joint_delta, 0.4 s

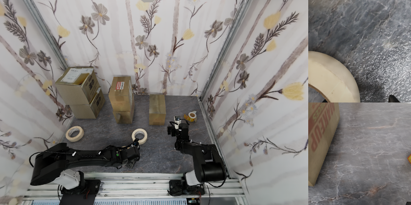R joints 4 86 24 34 -1 -5, 380 -271 78, 87 9 -48, 14 -99 7, 95. L joints -66 90 45 -28 -11 -37, 151 35 24, 30 -19 -94, -50 -87 2, 55. Camera -111 -86 883, 67 -2 -75, 0 -100 3

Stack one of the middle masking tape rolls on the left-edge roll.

L508502485515500510501
